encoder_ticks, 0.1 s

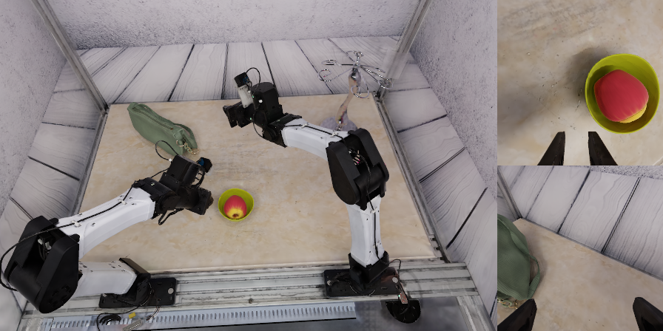R joints 32 117 87 8 -2 -1, 517 14 212, 78 50 -37, 54 -84 0, 85. L joints -35 72 39 -27 5 -10, 240 119 96, 37 -36 -86, -48 -86 16, 19. Camera -186 -5 892, 56 -1 -83, -4 -100 -2
2413,3379,3037,2140,2027,2037,85,1653,2868,2495,1745,2109,1932,19

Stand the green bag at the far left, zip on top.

2413,3382,3041,2138,2031,2037,86,1660,2848,2505,1732,2121,1939,20
